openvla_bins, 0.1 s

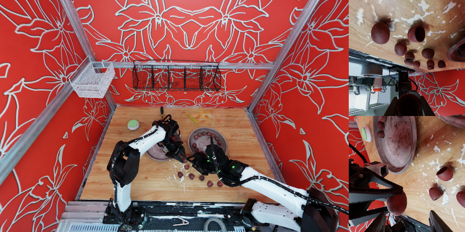R 91 245 748, -66 13 74, 55 75 36, 51. L 47 237 772, 59 76 27, 57 -63 52, 29. Camera 861, 1 -66 -75

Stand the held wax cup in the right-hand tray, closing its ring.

128 128 128 128 129 128 137 128 128 128 129 128 128 61
